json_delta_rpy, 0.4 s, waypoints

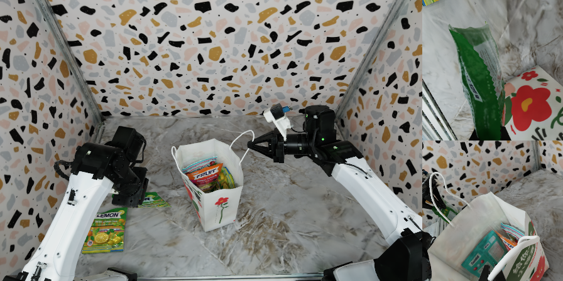R 325 -67 325, 21 94 -26, 87 -30 -39, 5. L 210 247 247, 18 -8 -98, 97 -14 19, 15. Camera -115 58 883, 63 -1 -77, -2 -100 0

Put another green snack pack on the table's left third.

{"right": {"position": {"x": -0.2, "y": 0.1, "z": -0.2}, "rotation": {"roll": 0.0, "pitch": 0.0, "yaw": 0.1}, "grip": 0.02}, "left": {"position": {"x": -37.5, "y": 9.4, "z": -74.5}, "rotation": {"roll": 6.0, "pitch": 19.6, "yaw": 8.5}, "grip": 0.13}}
